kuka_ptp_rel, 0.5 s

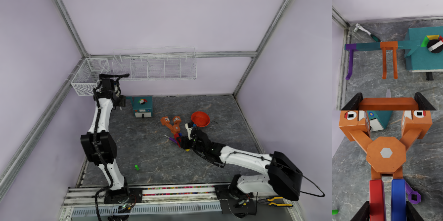R joints 47 76 37 5 3 38, 271 -26 125, 61 57 -55, 32 -81 -49, 41. L joints 7 108 107 -52 2 9, 493 361 227, 60 5 -80, -2 -100 -7, 65. Camera -106 77 873, 63 -2 -78, -3 -100 0

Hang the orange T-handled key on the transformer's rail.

R: PTP_REL {A1 -2.67, A2 -2.16, A3 -0.24, A4 1.74, A5 2.28, A6 11.83}
R: GRIP(0.0)
L: PTP_REL {A1 0.01, A2 -0.08, A3 0.13, A4 -0.64, A5 0.01, A6 0.11}
L: GRIP(50.4)
